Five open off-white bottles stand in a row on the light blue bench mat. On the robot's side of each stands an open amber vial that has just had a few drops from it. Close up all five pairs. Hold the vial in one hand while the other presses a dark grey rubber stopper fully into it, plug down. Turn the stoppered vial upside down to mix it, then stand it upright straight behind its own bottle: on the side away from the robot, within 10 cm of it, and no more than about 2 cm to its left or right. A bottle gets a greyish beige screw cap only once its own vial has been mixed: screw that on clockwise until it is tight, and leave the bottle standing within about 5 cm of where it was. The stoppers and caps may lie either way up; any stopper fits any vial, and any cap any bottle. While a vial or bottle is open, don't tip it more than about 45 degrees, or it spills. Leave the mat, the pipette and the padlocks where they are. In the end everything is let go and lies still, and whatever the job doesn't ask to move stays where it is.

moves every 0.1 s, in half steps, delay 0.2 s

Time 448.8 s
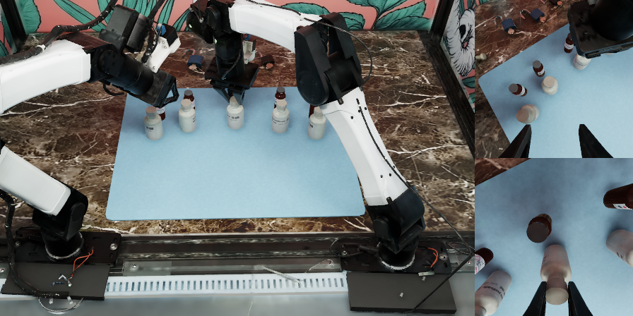C546 R502699487508599514593498463022 L467678467537576553582500443049

R500494500
R500494500
R502494501
R500494500
R499500502
R500506500
R500506500500502500523
R499506502500502500523
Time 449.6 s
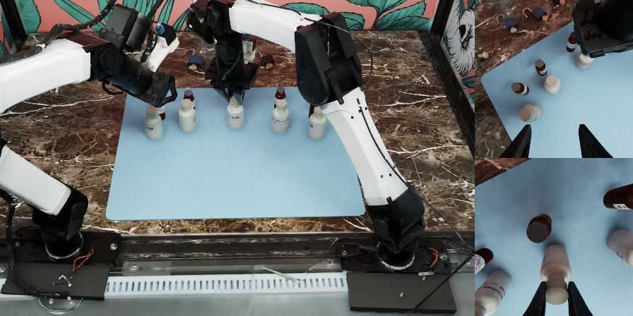C546 R502699486508599514593498463022 L466678468536576553582500443049

R499506502498502499520
R499506502
R498506499
R497506501
R500488500
R502470497
R507458497
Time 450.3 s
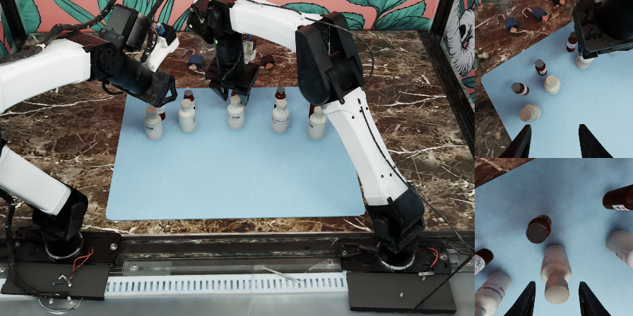C546 R503699487508599515593498462044 L466678468536576553582501443049

R515456495
R518466495
R520480494493500496500
R517496492493500496500
R516504494493500496500
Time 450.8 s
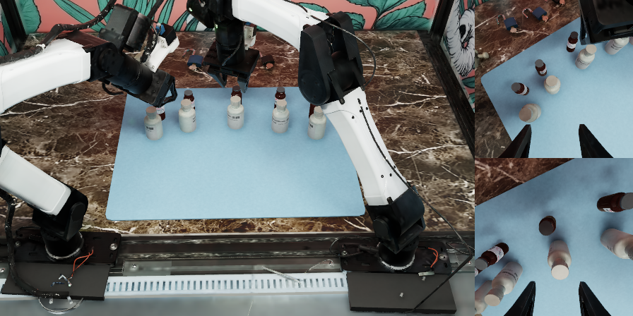C546 R502690487506598517593501462044 L466678468536576553582501443049

R513504499
R510504499
R510504499
R509504501
R506504502
